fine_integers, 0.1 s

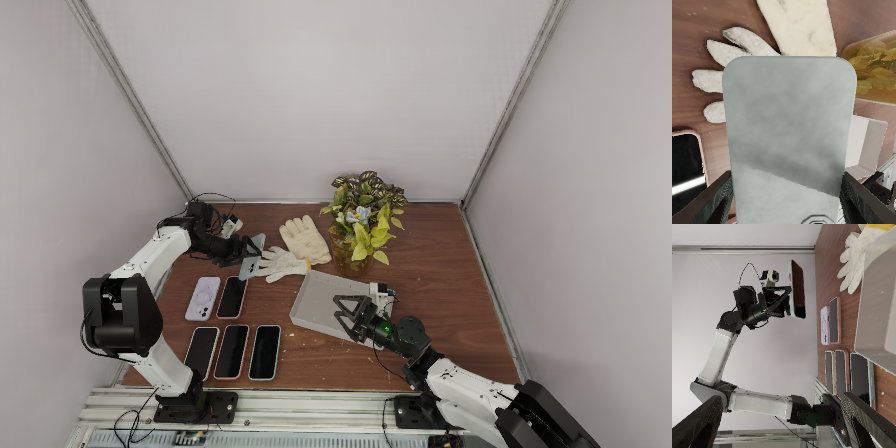R 197 -63 191, 49 87 0, 0 0 -100, 87. L 378 218 153, 23 -57 -79, -3 -81 58, 75. Camera -111 -77 880, 65 3 -76, 2 -100 -2
19734,-6294,19088,-15349,4046,-4000,8682,37757,21848,15295,25053,483,3016,7524

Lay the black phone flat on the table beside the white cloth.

19813,-6380,18537,-15485,4183,-4017,8668,39620,24363,13084,26012,600,2446,3461
